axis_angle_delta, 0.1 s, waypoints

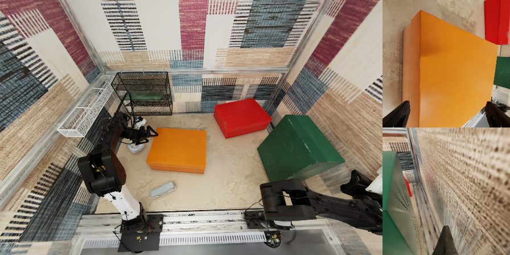R 120 -575 289, 88 -43 -18, -44 -90 2, 0. L 395 287 173, 26 -64 -72, -3 -75 66, 93. Camera -42 57 796, 63 -1 -78, -3 -100 -1

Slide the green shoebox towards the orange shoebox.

right position: -0.5 1.0 -5.3; rotation: -0.62 -0.19 0.76 1.6
left position: 0.0 0.0 0.0; rotation: -0.87 0.18 -0.47 0.4
